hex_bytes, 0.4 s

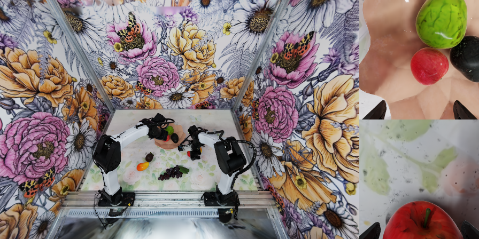R 91 865 414, -17 99 -1, -8 0 100, 93. L -135 792 504, 13 95 30, 97 -6 -22, 81. Camera 889, 0 76 65, 100 0 0

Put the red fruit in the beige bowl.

7FA7FD8088008008000043C56FF6167FA681A5F239
